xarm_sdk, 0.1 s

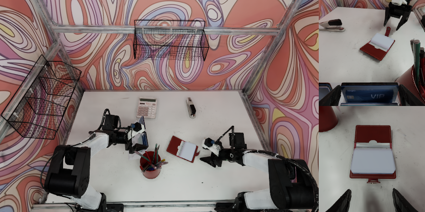R 255 -183 48, 31 72 -62, 92 -40 0, 61. L 302 122 119, 16 -88 -45, -98 -18 0, 85. Camera -115 59 891, 63 -2 -77, -1 -100 1
right.set_servo_cartesian([255.4, -183.2, 47.9, -179.7, -51.4, 66.1])
right.set_gripper_position(552)
left.set_servo_cartesian([301.8, 122.5, 118.7, 179.9, -63.3, -79.3])
left.set_gripper_position(771)

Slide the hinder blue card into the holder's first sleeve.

right.set_servo_cartesian([255.4, -183.2, 47.9, -179.8, -51.5, 66.2])
right.set_gripper_position(544)
left.set_servo_cartesian([302.6, 121.1, 120.7, 181.1, -63.3, -80.3])
left.set_gripper_position(734)
